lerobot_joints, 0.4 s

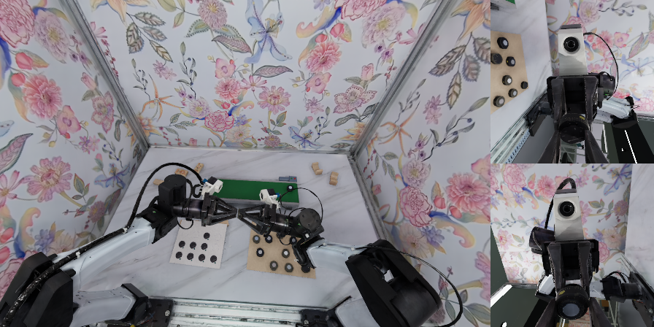R joints 30 90 27 75 -52 103, 241 -10 239, 13 98 14, -5 14 -99, 30. L joints -26 77 43 14 61 -72, 243 24 243, 3 -98 -17, 1 -17 99, 24. Camera -44 -36 809, 65 4 -76, 6 -100 -1
{"right_j1.pos": 30.4, "right_j2.pos": 89.9, "right_j3.pos": 26.9, "right_j4.pos": 74.5, "right_j5.pos": -52.0, "right_j6.pos": 102.9, "right_grip.pos": 31, "left_j1.pos": -26.4, "left_j2.pos": 77.2, "left_j3.pos": 42.6, "left_j4.pos": 14.0, "left_j5.pos": 61.3, "left_j6.pos": -72.2, "left_grip.pos": 25}

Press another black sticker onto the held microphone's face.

{"right_j1.pos": 30.4, "right_j2.pos": 89.9, "right_j3.pos": 26.9, "right_j4.pos": 74.5, "right_j5.pos": -52.0, "right_j6.pos": 102.9, "right_grip.pos": 24, "left_j1.pos": -28.3, "left_j2.pos": 78.8, "left_j3.pos": 43.1, "left_j4.pos": 16.3, "left_j5.pos": 59.6, "left_j6.pos": -73.7, "left_grip.pos": 21}
